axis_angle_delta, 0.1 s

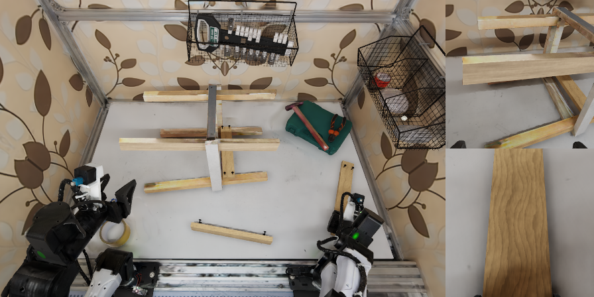R 191 -408 19, 66 -25 -70, -35 -94 0, 44. L 169 260 315, 93 -25 -28, -24 -97 7, 67. Camera -98 -1 873, 55 1 -83, 2 -100 0

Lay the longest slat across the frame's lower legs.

right position: -0.1 0.2 0.1; rotation: 0.82 0.42 0.40 0.3; gripper: 0.0
left position: 0.0 0.0 0.0; rotation: -0.07 0.96 -0.28 0.1; gripper: 6.8
